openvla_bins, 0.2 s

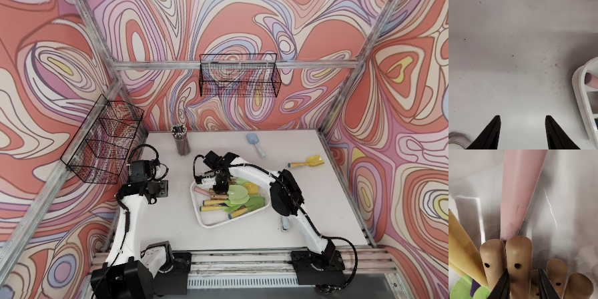R -32 196 919, -20 62 76, -1 -77 63, 30. L -273 167 806, -1 17 98, 100 -5 2, 50. Camera 892, -1 -63 -78

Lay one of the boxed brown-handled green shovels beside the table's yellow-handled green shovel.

128 128 128 128 128 128 84 128 128 128 128 128 128 137
